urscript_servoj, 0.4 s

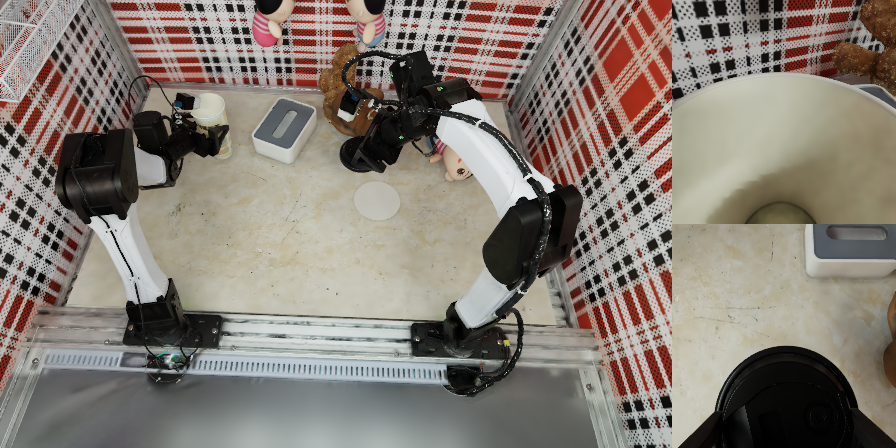R joints 25 93 91 -60 -22 -40, 333 -85 234, 24 53 -82, 93 -37 3, 73. L joints 11 114 51 46 38 11, 504 294 112, 85 -47 -24, -48 -88 1, 76. Camera -198 -30 852, 49 0 -87, 3 -100 2
servoj([0.4350, 1.6299, 1.5882, -1.0427, -0.3881, -0.6927]) # right
rq_move(57) # right
servoj([0.1884, 1.9865, 0.8925, 0.7941, 0.6657, 0.1876]) # left
rq_move(49) # left

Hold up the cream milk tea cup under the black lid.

servoj([0.4367, 1.6405, 1.5957, -1.1028, -0.4264, -0.7379]) # right
rq_move(74) # right
servoj([0.1741, 1.8252, 0.8406, 0.6682, 0.7223, 0.2092]) # left
rq_move(58) # left
